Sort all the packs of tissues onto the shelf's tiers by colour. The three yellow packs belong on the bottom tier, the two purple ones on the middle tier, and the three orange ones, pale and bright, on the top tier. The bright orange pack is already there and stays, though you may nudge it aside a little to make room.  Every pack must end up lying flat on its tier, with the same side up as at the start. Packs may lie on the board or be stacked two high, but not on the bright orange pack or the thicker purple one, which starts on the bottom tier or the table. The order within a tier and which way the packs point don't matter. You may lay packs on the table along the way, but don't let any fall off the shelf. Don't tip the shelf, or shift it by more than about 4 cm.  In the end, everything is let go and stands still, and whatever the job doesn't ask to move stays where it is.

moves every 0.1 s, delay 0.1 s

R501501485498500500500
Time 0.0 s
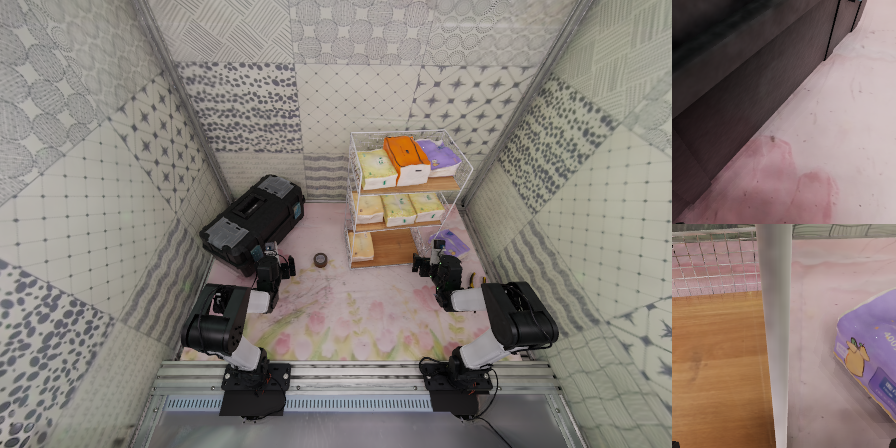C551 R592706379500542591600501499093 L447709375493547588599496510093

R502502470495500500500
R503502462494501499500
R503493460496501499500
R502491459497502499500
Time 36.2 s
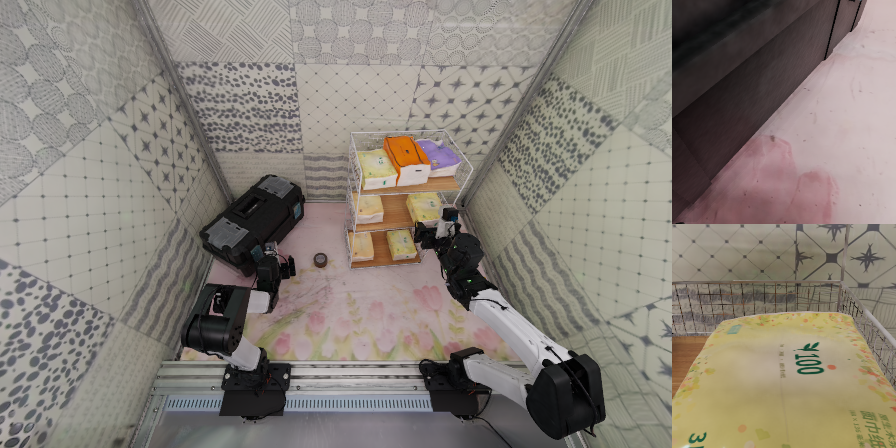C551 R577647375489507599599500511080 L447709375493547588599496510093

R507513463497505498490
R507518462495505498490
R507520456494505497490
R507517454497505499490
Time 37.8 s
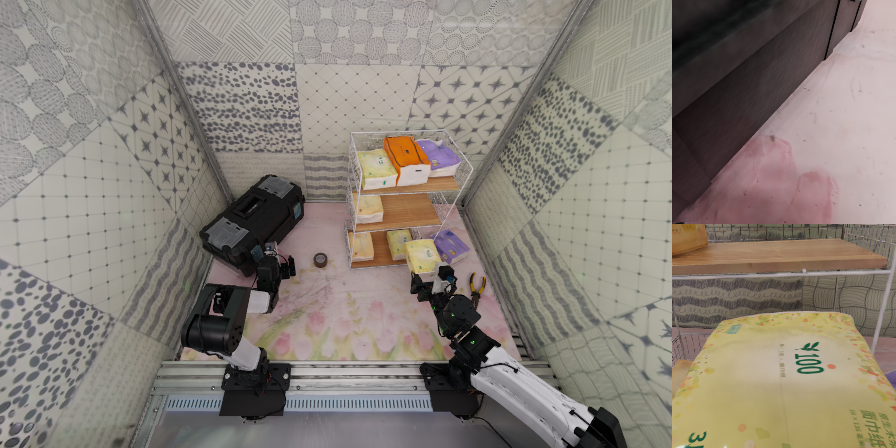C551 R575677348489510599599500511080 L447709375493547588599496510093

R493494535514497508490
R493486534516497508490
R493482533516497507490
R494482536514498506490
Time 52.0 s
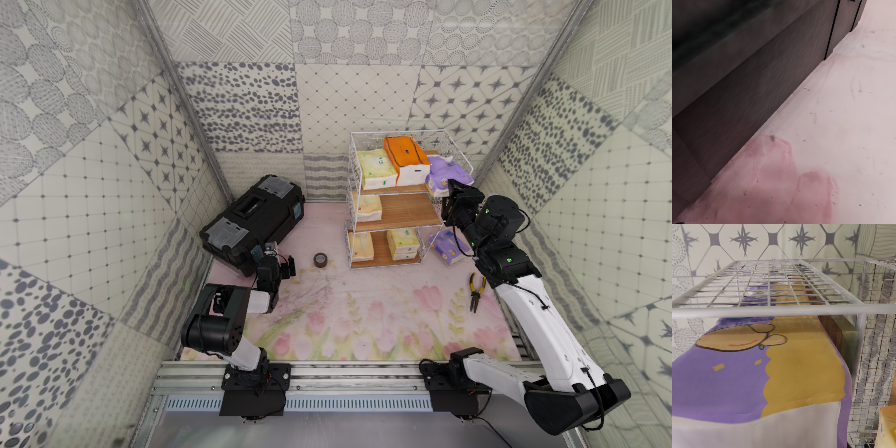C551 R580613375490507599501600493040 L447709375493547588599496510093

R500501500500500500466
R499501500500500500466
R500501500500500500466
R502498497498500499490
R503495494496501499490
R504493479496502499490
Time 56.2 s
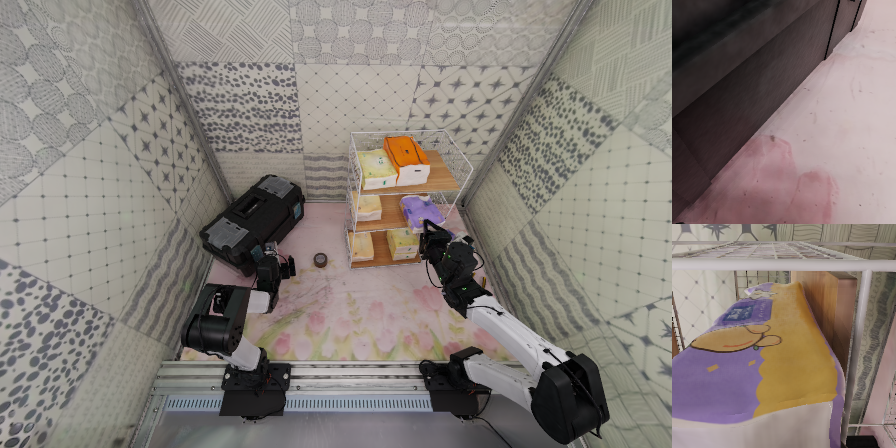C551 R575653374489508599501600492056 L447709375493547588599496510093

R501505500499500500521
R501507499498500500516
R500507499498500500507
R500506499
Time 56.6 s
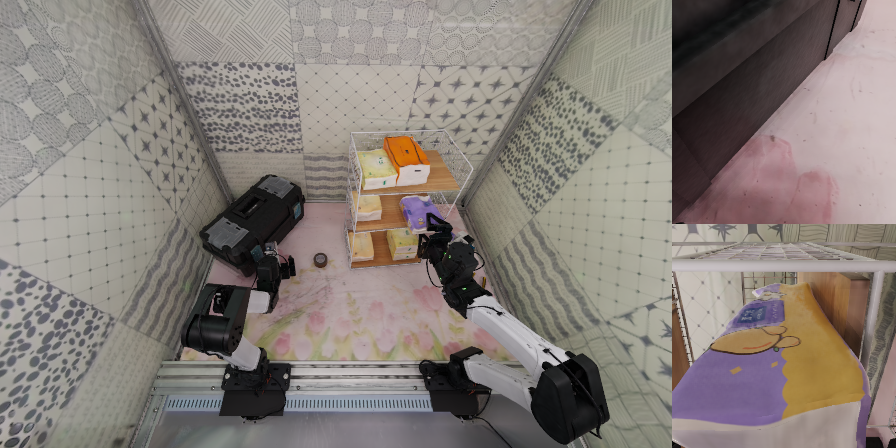C551 R575653374489507599501600494092 L447709375493547588599496510093

R500504500
R500503500
R502504489498501499500
R504506478496502499500
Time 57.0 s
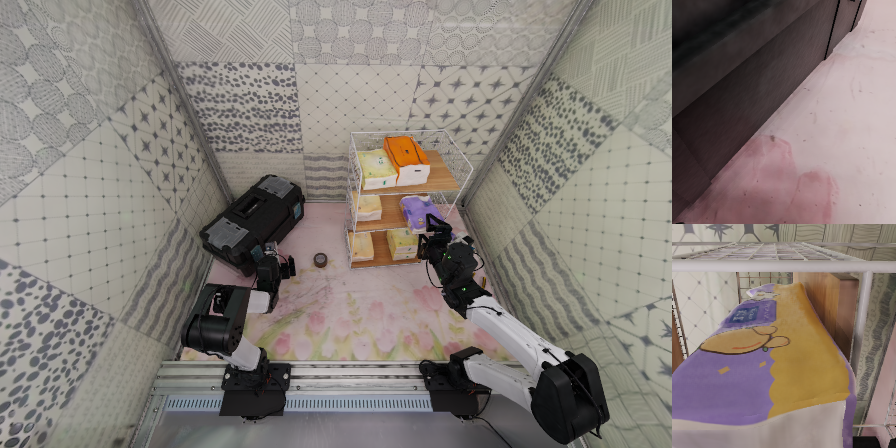C551 R575654374489507599501600493092 L447709375493547588599496510093

R504504468496502499500
R503499464497502499500
R501481474498501499500
R501467484498501499500
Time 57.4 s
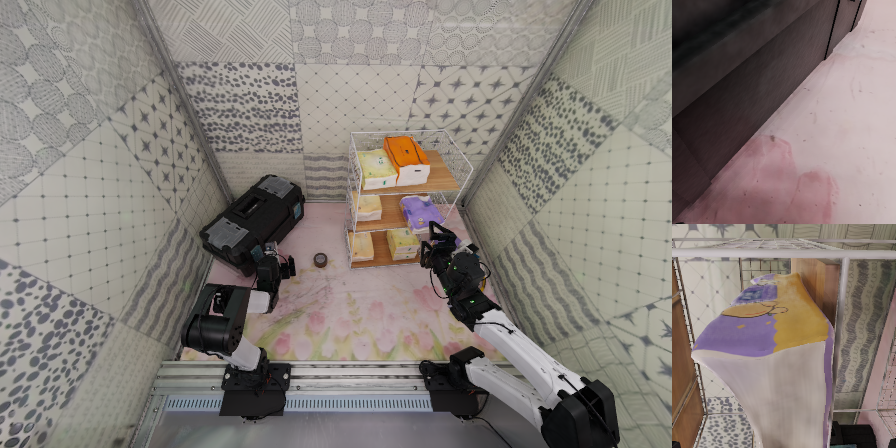C551 R576652365488508599502600492092 L447709375493547588599496510093

R501467498500501500500
R499467505504501502500
R497483517503500502484
R496491529502500501484
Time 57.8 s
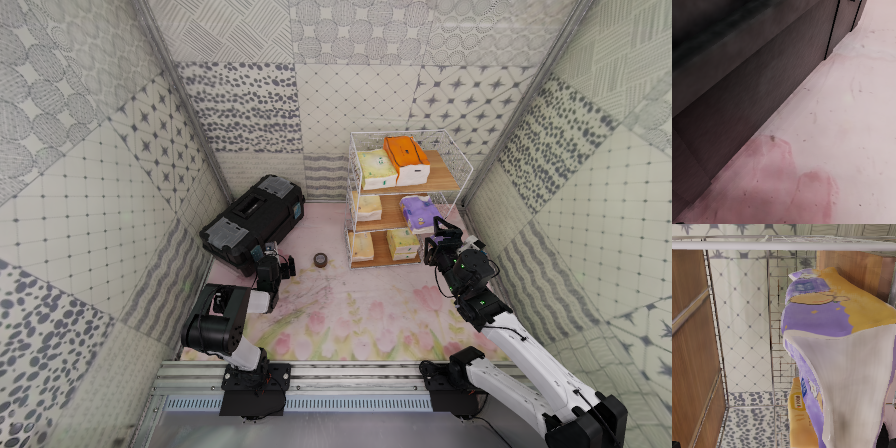C551 R575645364488507599502600493089 L447709375493547588599496510093

R496487535503500502491
R497480536506500502500
R496476533507500503500
R496476530507500503500
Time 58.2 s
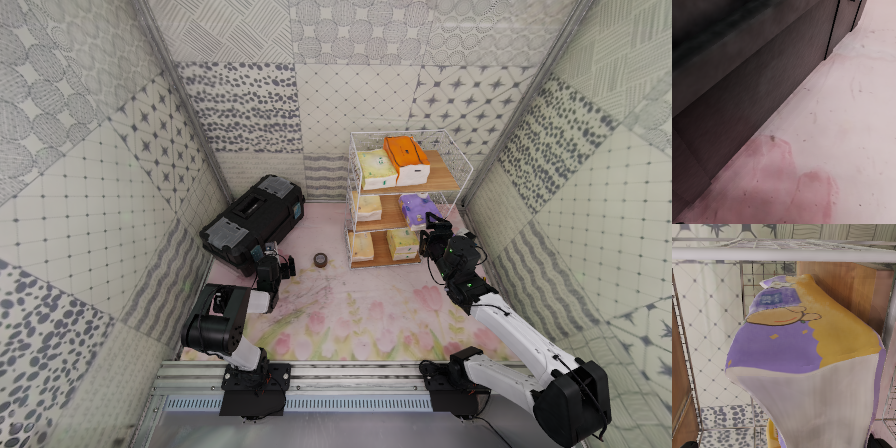C551 R574649375490512599503599488077 L447709375493547588599496510093

R497478525506500502500
R498478516506500502500
R499479514506500502500
R499480514506500502500
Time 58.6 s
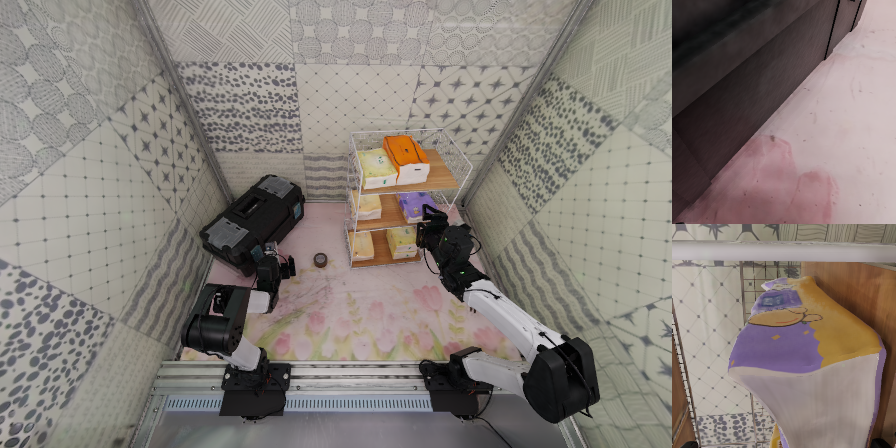C551 R574649381490512599503599488077 L447709375493547588599496510093

R498481516505500502500
R498482514505500502500
R499483512504500501500
R499484511504500501500
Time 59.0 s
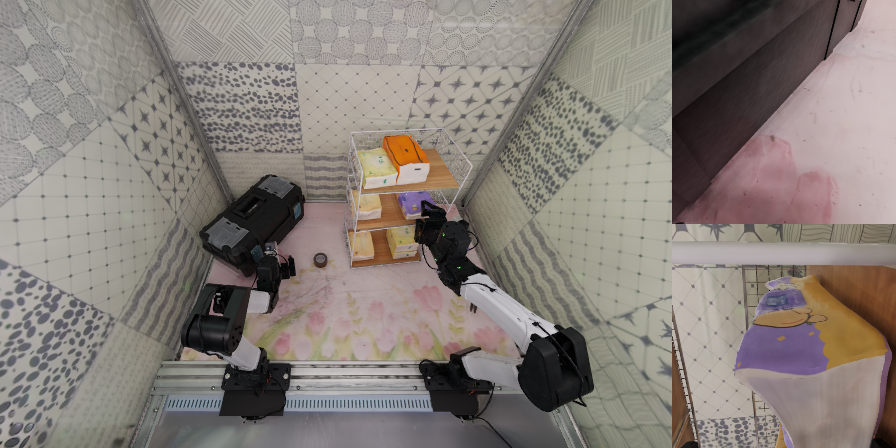C551 R573649385490511599502599489077 L447709375493547588599496510093

R499485512504500501500
R499485510504500501500
R499485507503500501500
R500486504503500501500
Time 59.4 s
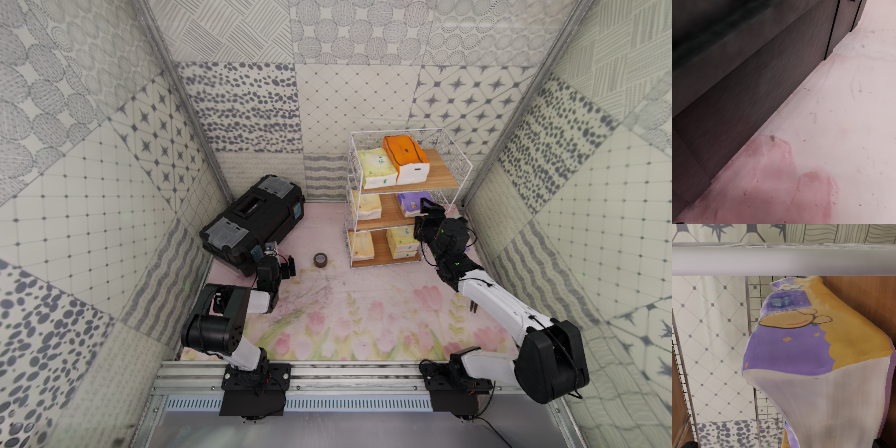C551 R573648388490510599502599490077 L447709375493547588599496510093

R500487503503500501500
R500487503
R500487503
R499488503
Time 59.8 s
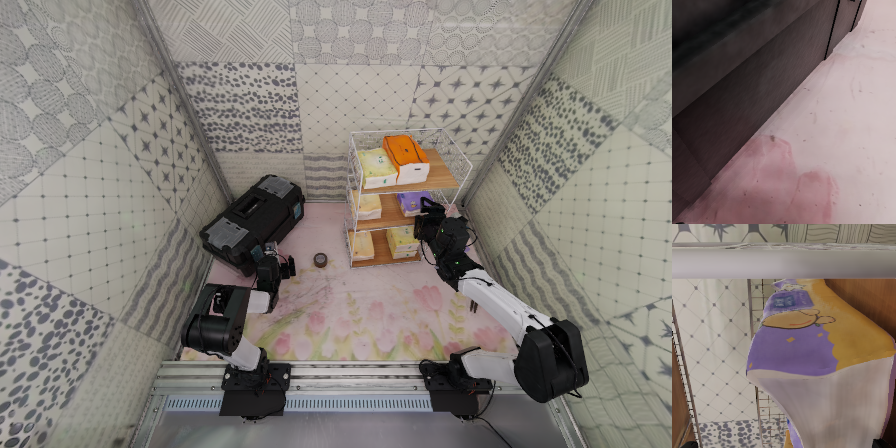C551 R573647388490510599502600490077 L447709375493547588599496510093

R500492502
R500497501
hold
hold
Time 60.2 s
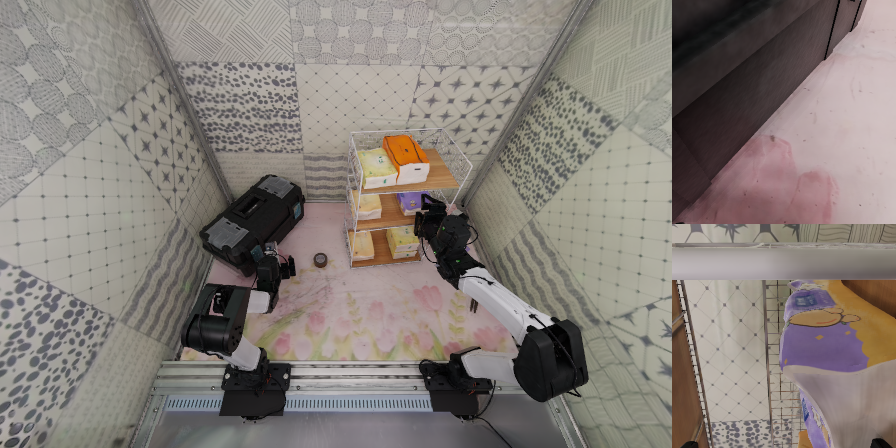C551 R573645389490508599501600492077 L447709375493547588599496510093

R502502485499501500500
R505504471497501499500
R507506462497502499500
R509507454497502498460
R507509453496502497460
R507514459495503497460
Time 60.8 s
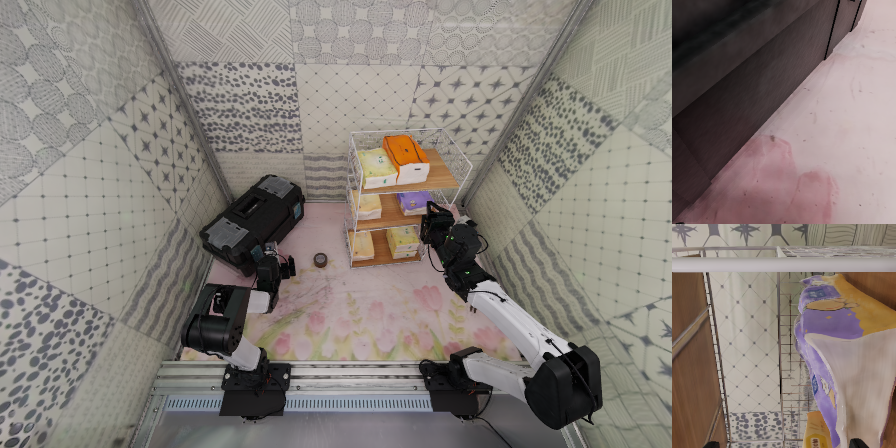C551 R575641378490506599501600494048 L447709375493547588599496510093

R503518459496503491469
R499523459497503485478
R492533469496502478495
R489536480497502473500
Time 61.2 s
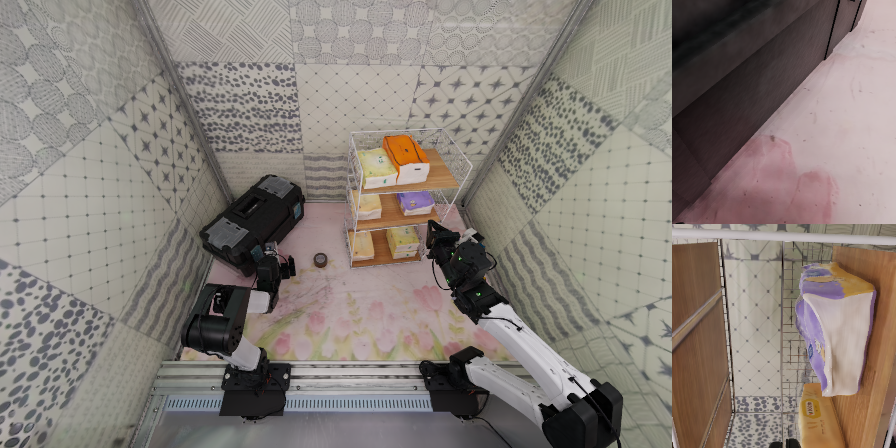C551 R574641365489504599506600496003 L447709375493547588599496510093

R488541491497502470500
R486543493497502469500
R486540494498502470500
R485537494499501470500
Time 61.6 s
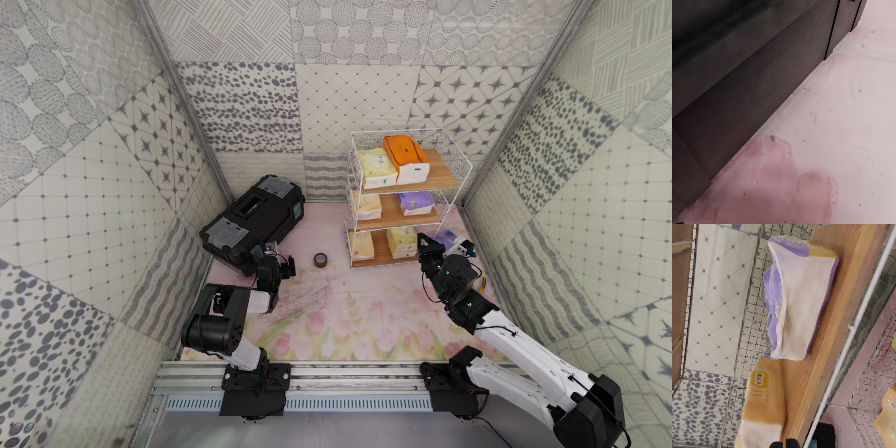C551 R567652362488510599531595494003 L447709375493547588599496510093

R486536495500501470500
R487536495500501470500
R486535495500500471500
R486534495501499471500
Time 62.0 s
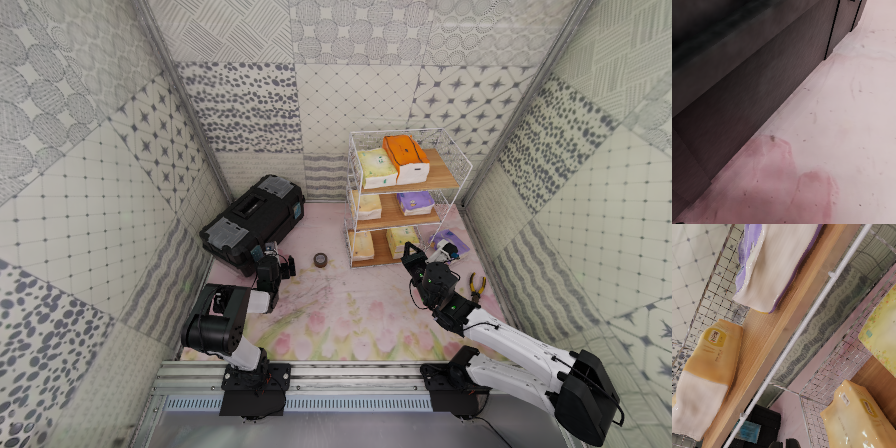C551 R560662361488514598555583495003 L447709375493547588599496510093

R486534496501499471500
R486535496501499471500
R485534496500498471500
R486533496501498471500
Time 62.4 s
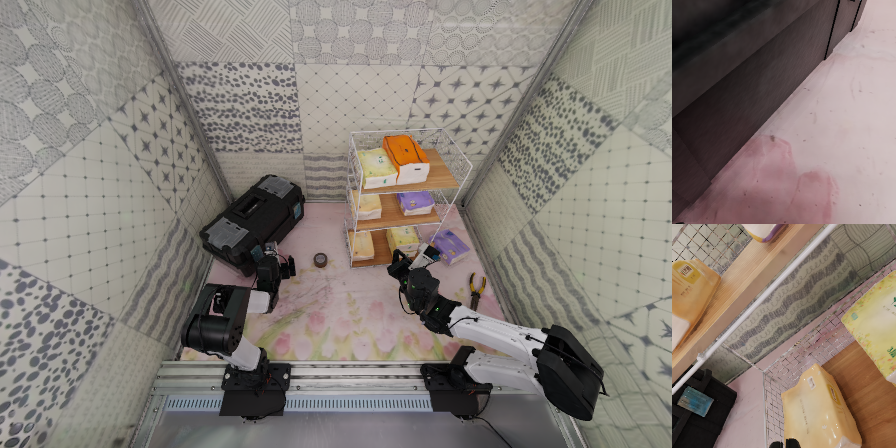C551 R553672361488518598576565497003 L447709375493547588599496510093

R486533497501498471500
R486535497501497471500
R486535497500497471500
R486533497500496471500
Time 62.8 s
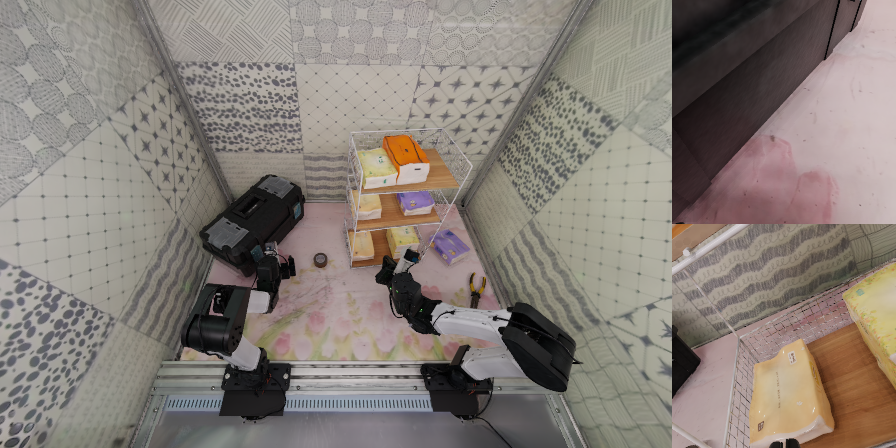C551 R545683361488523597590543502003 L447709375493547588599496510093

R487530498501496474500
R488524499501497477500
R489517500502498482500
R493506499502499488500
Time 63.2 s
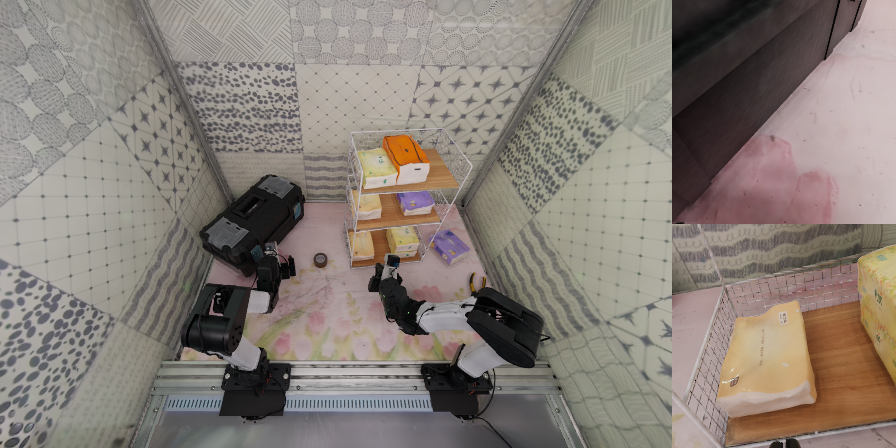C551 R540695361488528595598518507003 L447709375493547588599496510093

R495505499502499490500
R497506498502500491500
R496509498501500491500
R497510497500500491500
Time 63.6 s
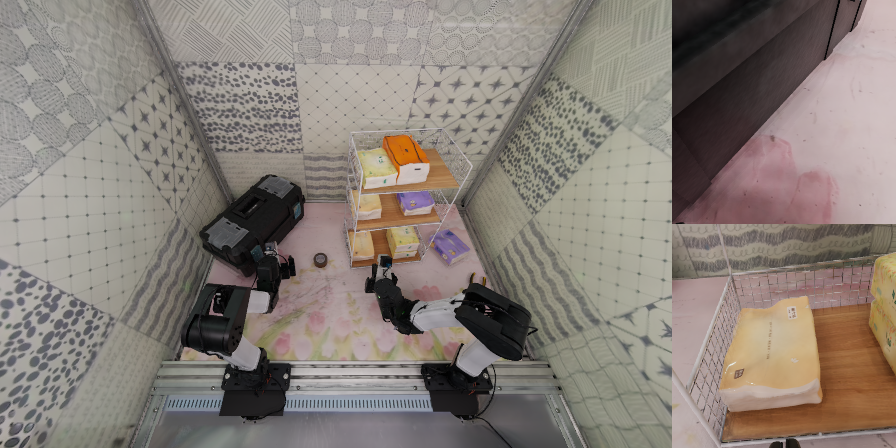C551 R538697361488528595599510509003 L447709375493547588599496510093

R498508498500500492500
R498507498501500493500
R498509498500500492500
R498508497500500493500
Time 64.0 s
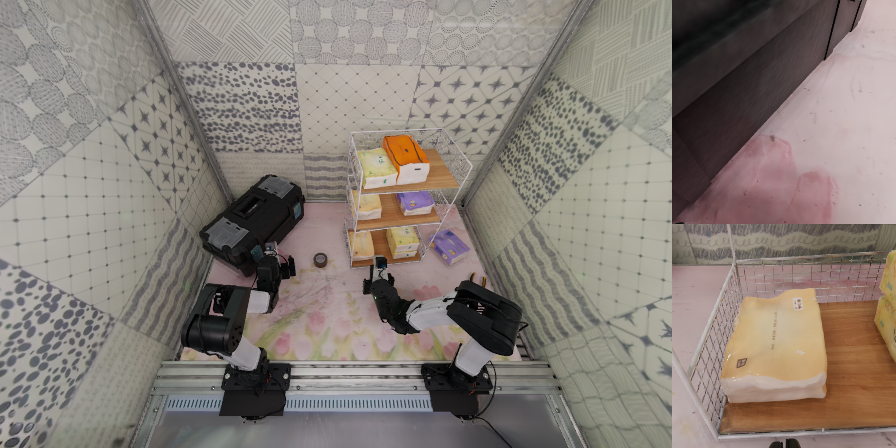C551 R536700362488529595599504511003 L447709375493547588599496510093

R499504497501500495500
R501503496501501496500
R503503496501501496500
R503502496500501497500
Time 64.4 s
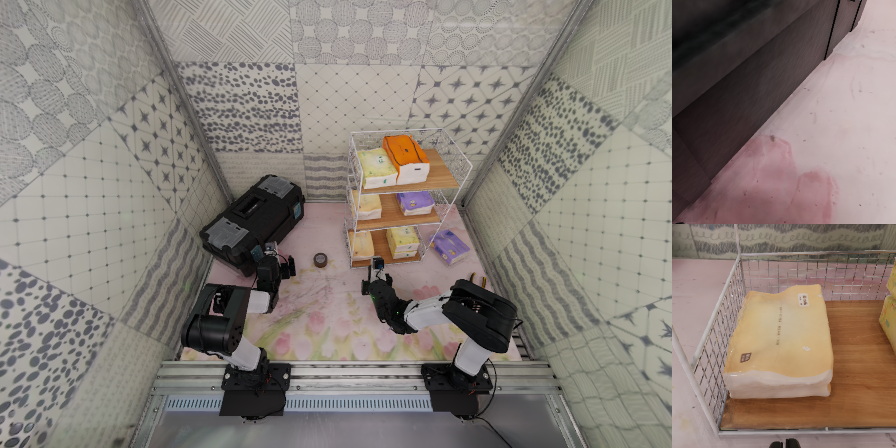C551 R535701362488529595599501512003 L447709375493547588599496510093

R503503496500502497500
R503503496500502497500
R503503497500501497500
R504503498
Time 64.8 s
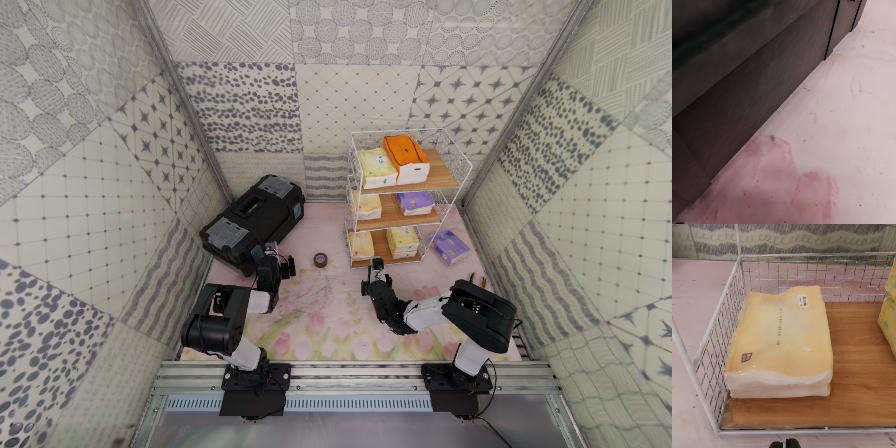C551 R535700361489529595599500512003 L447709375493547588599496510093

R504504499
R503504498
R503504498
R502504498
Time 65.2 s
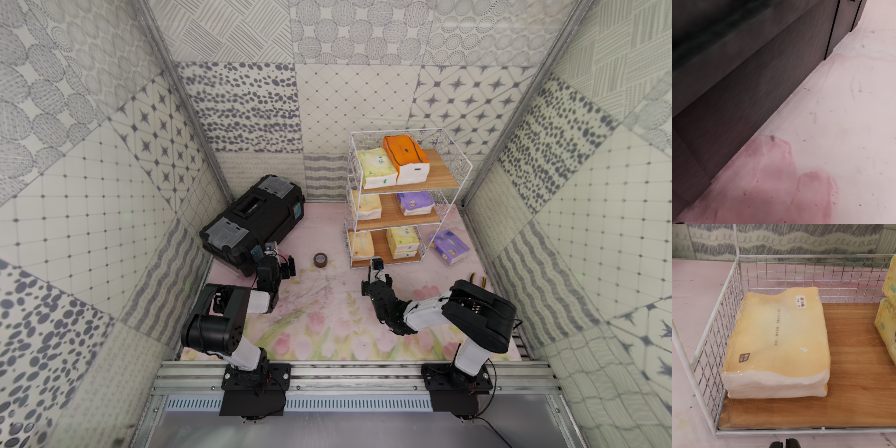C551 R535700361489529595599499511003 L447709375493547588599496510093

R502504498
R501502499
hold
hold
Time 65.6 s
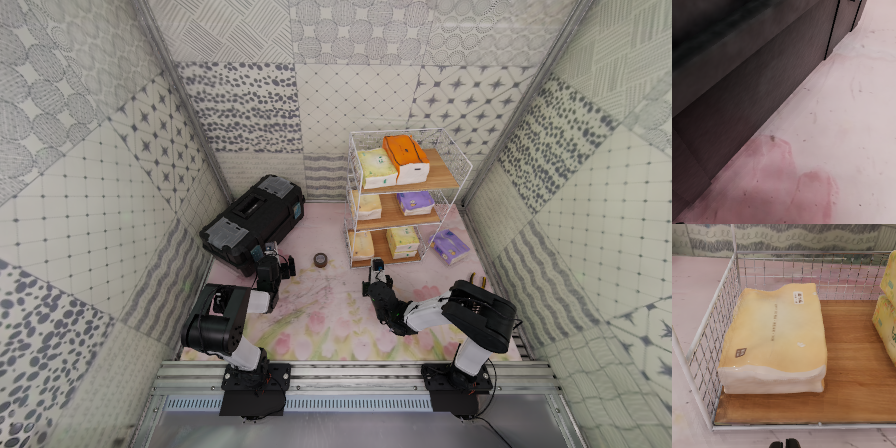C551 R536701361490529595599499511003 L447709375493547588599496510093

hold
R496500513500499500500
R492500527501497500500
R489499538502497501500
R487494546503497503500
R485490546504496504500
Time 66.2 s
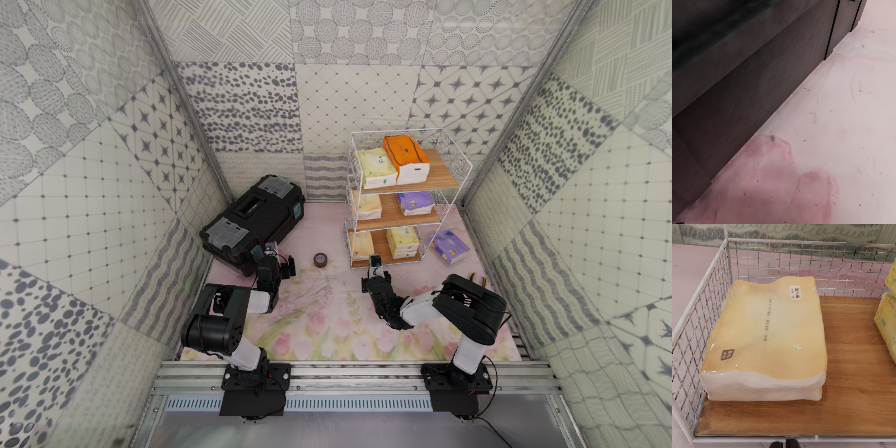C551 R536705367492531595599495511003 L447709375493547588599496510093

R485489545504496505500
R487490532504496504500
R489495528502497503500
R490497525500497503500
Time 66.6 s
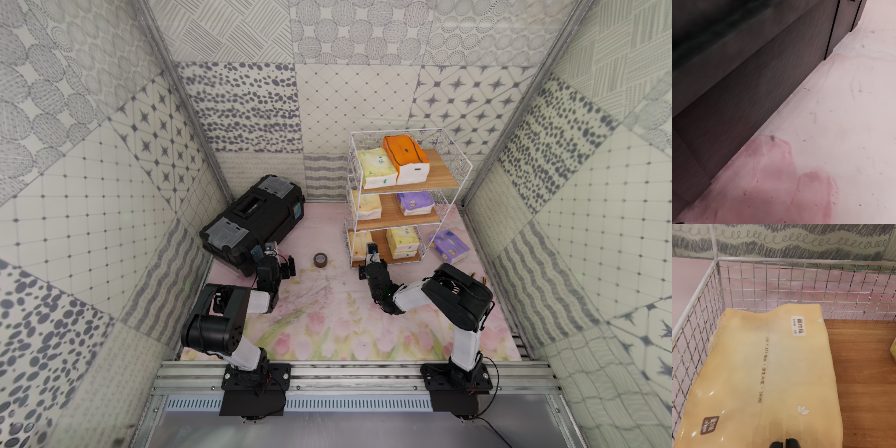C551 R534705379491530595599495511003 L447709375493547588599496510093

R490499527500497503500
R494499522499498502500
R495504514495498501500
R495507508492498501500
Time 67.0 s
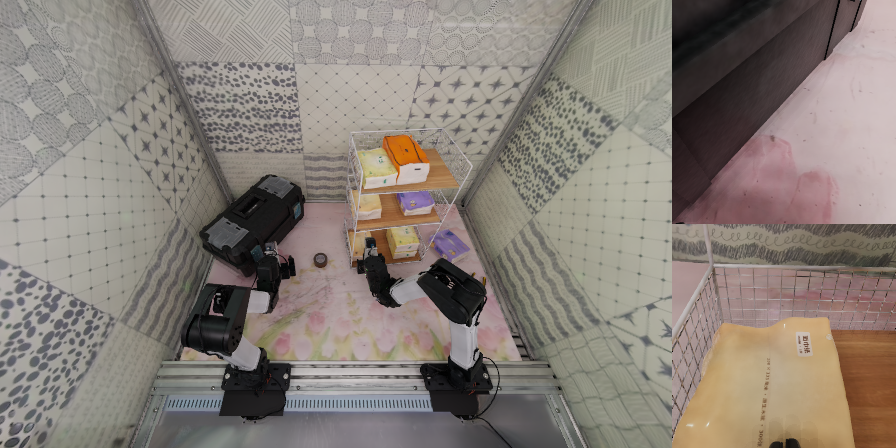C551 R533706385491531595599496511003 L447709375493547588599496510093

R496510506491499501500
R499513505489499501500
R500513503490499501500
R500515503488499501500
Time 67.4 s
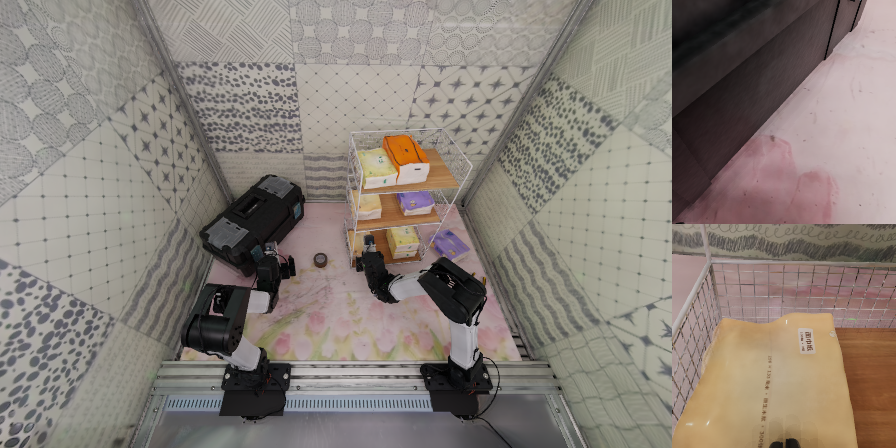C551 R533707387492535593599496510003 L447709375493547588599496510093

R500518502486499500500
R499519502484499500500
R500519500486498499500
R501519497488498499500
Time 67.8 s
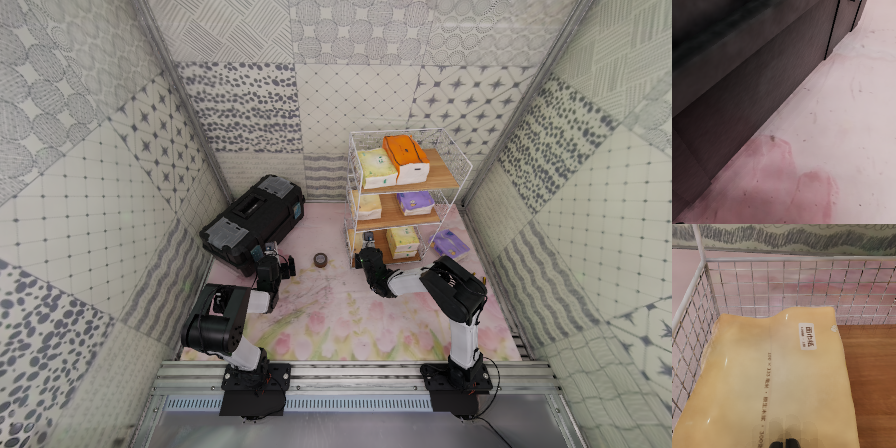C551 R532707389492540591600499509003 L447709375493547588599496510093

R502518495490498499500
R502517495491498499500
R502517495491497499500
R502517495491497498500
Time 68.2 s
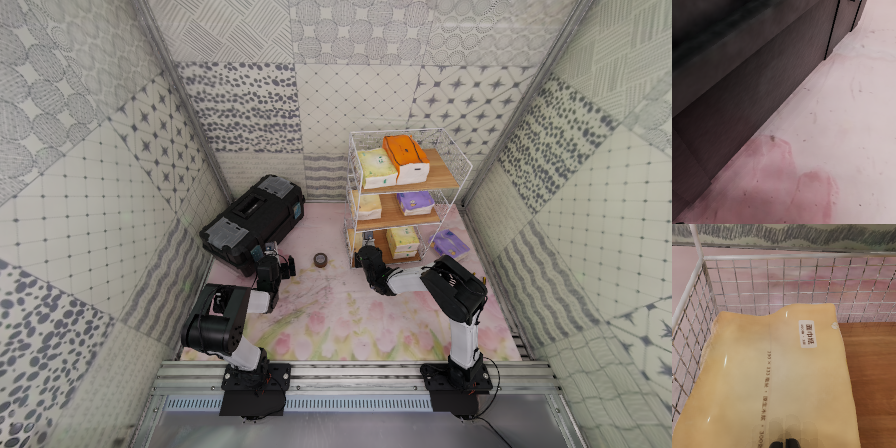C551 R532707390492541591600500509003 L447709375493547588599496510093

R502516494492497498500
R502516494492498497500
R503516493493499497500
R503515493494499497500
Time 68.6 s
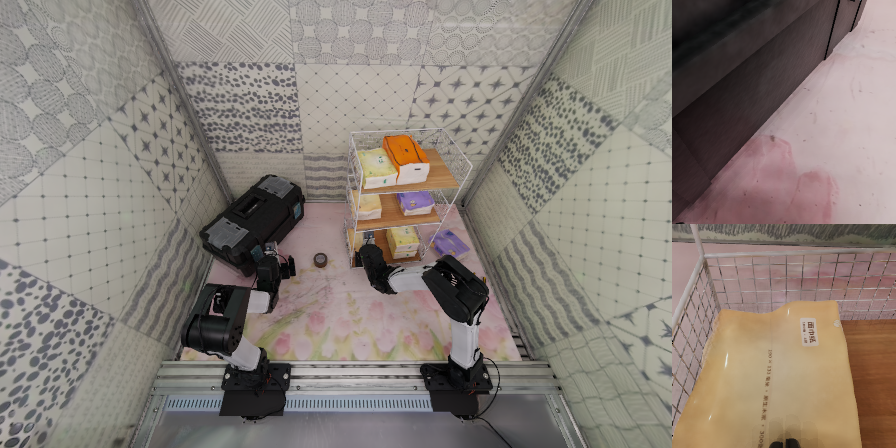C551 R532707390490544589599501510003 L447709375493547588599496510093

R503515494495499497500
R503515493495499496500
R503515493495499496500
R503515494495499496500
R507513492495499496500
R511512491495499496500
R514511487496499496500
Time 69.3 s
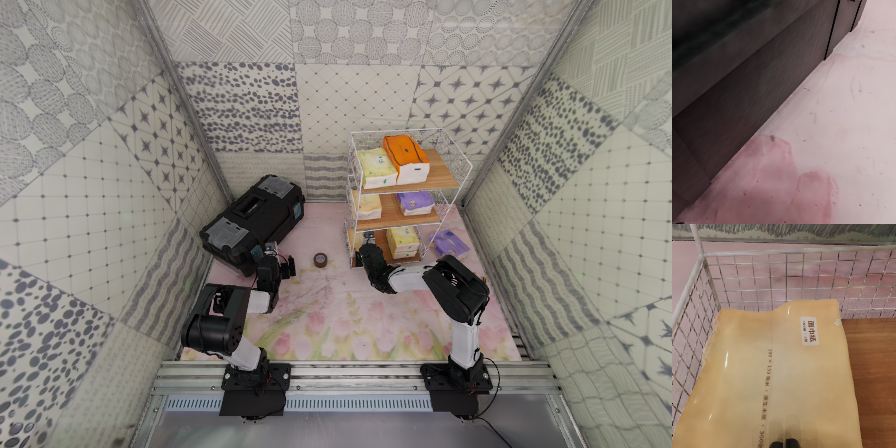C551 R532707390489544589599502511003 L447709375493547588599496510093

R518511483496500496500
R518511479497501495500
R517511477497502495500
R515511476497502495500
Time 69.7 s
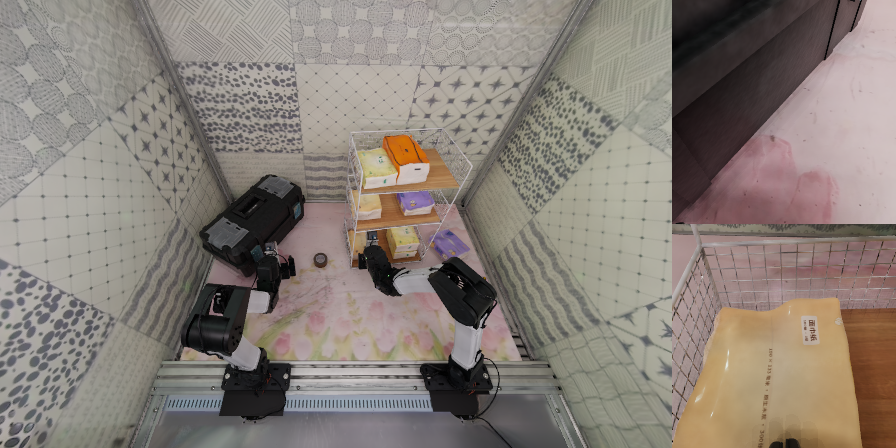C551 R534707387488546588599503512003 L447709375493547588599496510093

R514511475497502495500
R512509478498502495500
R511508481499502495500
R509496487504502496500
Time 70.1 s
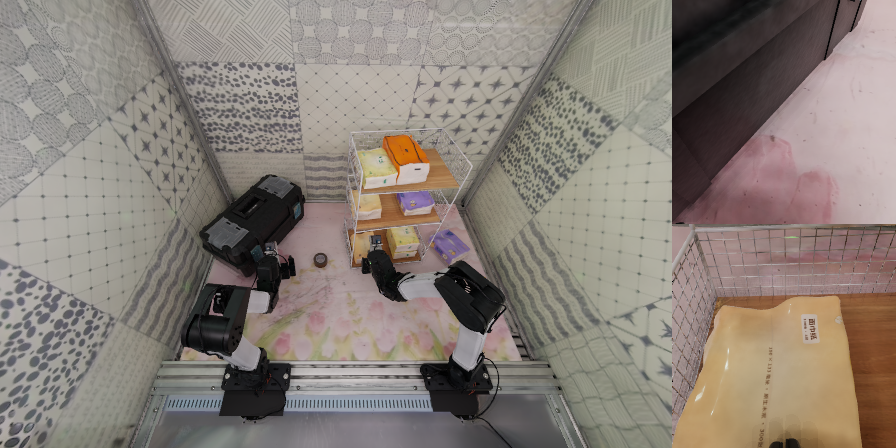C551 R537707382488546588599503512003 L447709375493547588599496510093

R508484490509502496500
R507474492512502497500
R505466494514502498500
R503467498513502499500
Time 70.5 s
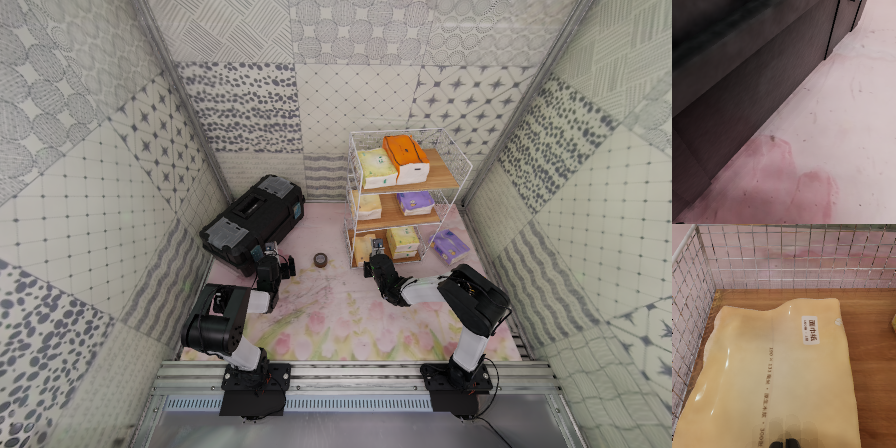C551 R539707378488545588599500513003 L447709375493547588599496510093

R502468502513503501500
R500469505512503502500
R500469506512504503500
R500469506512504503500
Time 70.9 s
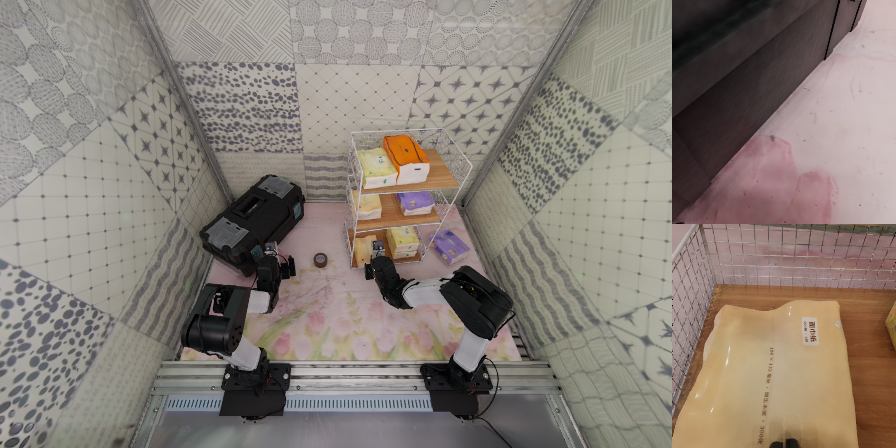C551 R539707377488545589599498515003 L447709375493547588599496510093

R500469506512504503500
R499470506511504504500
R499472506510503505500
R499479505508502505500
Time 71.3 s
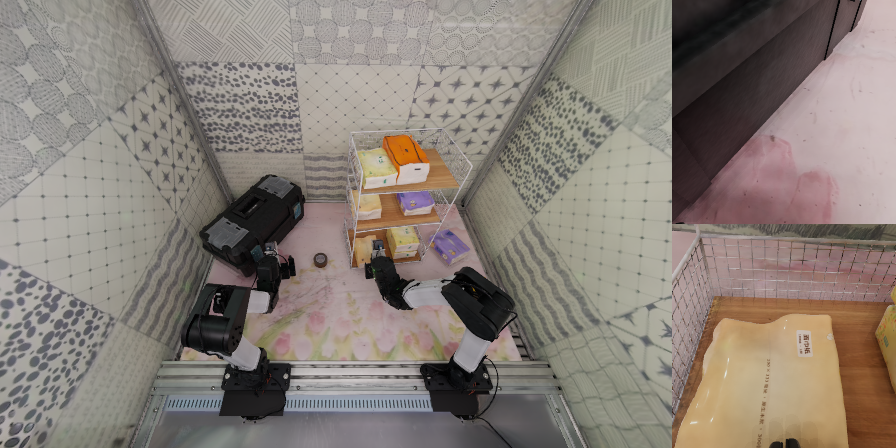C551 R539703377490541591599496513003 L447709375493547588599496510093

R498487504505501503500
R498495502502500502500
hold
R498501500
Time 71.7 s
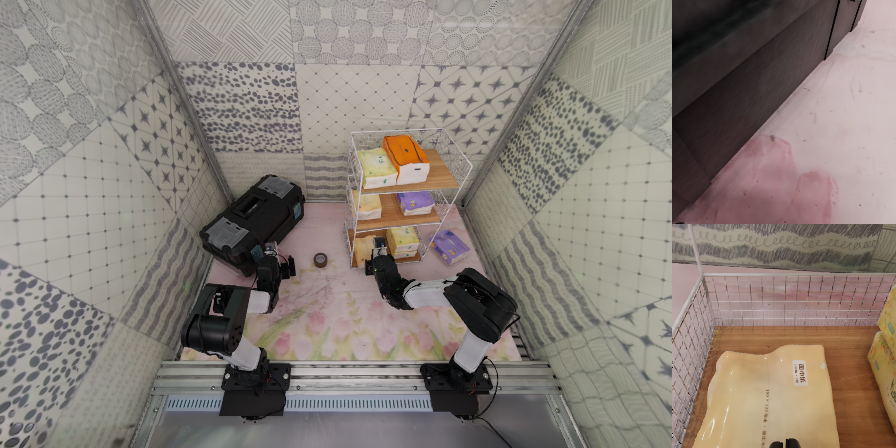C551 R539699379491535593599498511003 L447709375493547588599496510093

R498502500
R499502500
R499502500
R499502500
R499502500
R499502500
R499502500
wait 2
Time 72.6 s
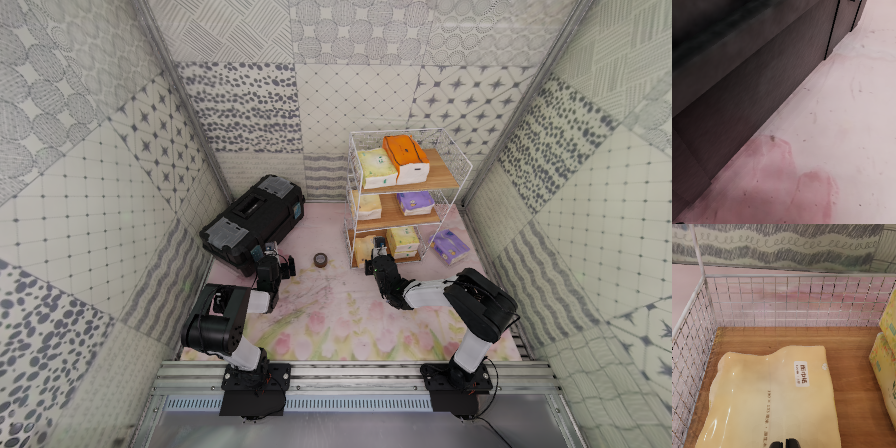C551 R539699379490535593599499511003 L447709375493547588599496510093

hold
hold
hold
R503500485501502501540
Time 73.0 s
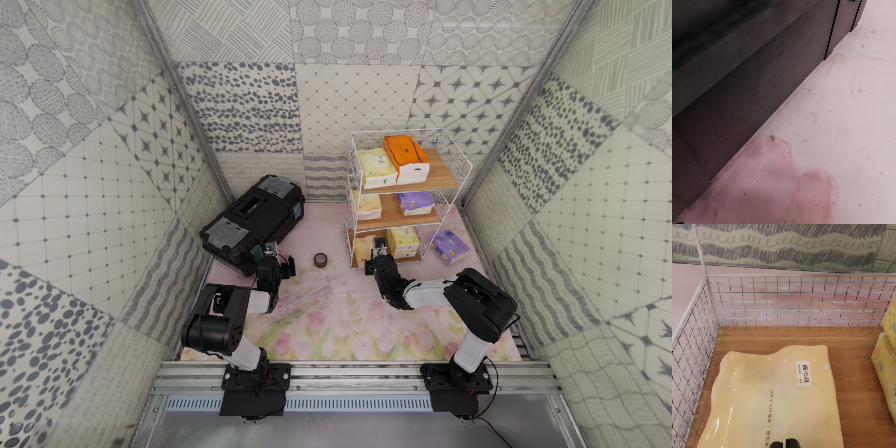C551 R539699379490535593599499511003 L447709375493547588599496510093

R506499471502504501540
R508498463503505502540
R506495462505504504540
R506497464507504505540
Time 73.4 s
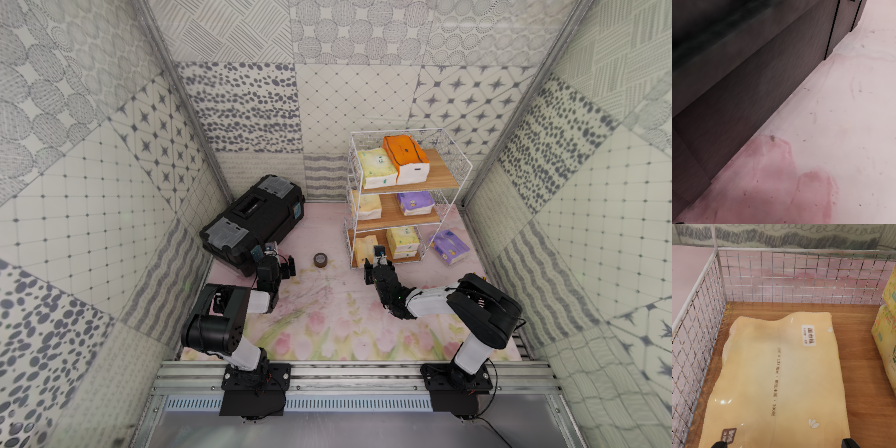C551 R539701369489536593599498513061 L447709375493547588599496510093

R505501467506503505522
R505506473505503504506
R506505482505503504500
R506506487505503503500
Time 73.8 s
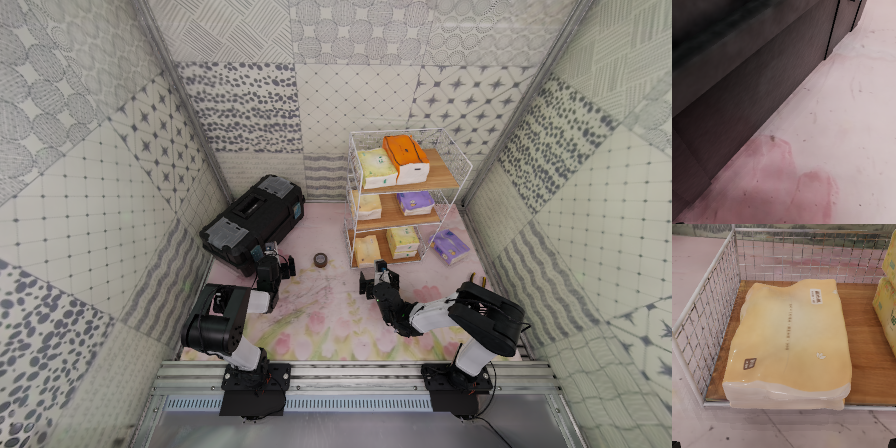C551 R539704358486534593599499515092 L447709375493547588599496510093

R506509489504503501500
R505511490503502500500
R505509492502502500500
R505507493502502500500
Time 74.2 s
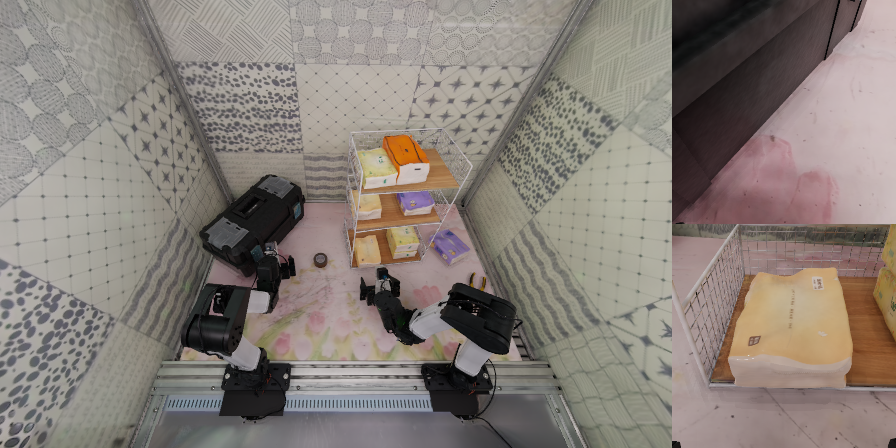C551 R539707355485531594599499516092 L447709375493547588599496510093

R505507494502502500500
R505508493
R506510493
R506507495
